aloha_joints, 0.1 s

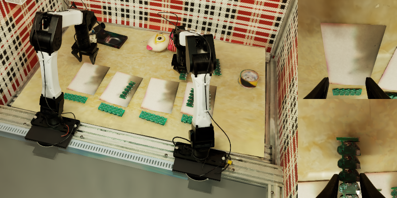R joints 22 120 90 -48 9 19, 421 -161 48, 24 -6 -97, 2 -100 7, 33. L joints -3 105 80 -65 0 -2, 333 290 90, -1 1 -100, 0 -100 -1, 58. Camera -705 -290 1068, 66 18 -73, 26 -97 0
[-0.053, 1.825, 1.390, -1.136, -0.002, -0.038, 0.66, 0.378, 2.089, 1.576, -0.843, 0.150, 0.333, 0.37]

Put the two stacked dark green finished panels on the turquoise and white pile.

[-0.053, 1.825, 1.390, -1.136, -0.002, -0.038, 0.65, 0.295, 2.047, 1.604, -0.772, 0.080, 0.183, 0.26]
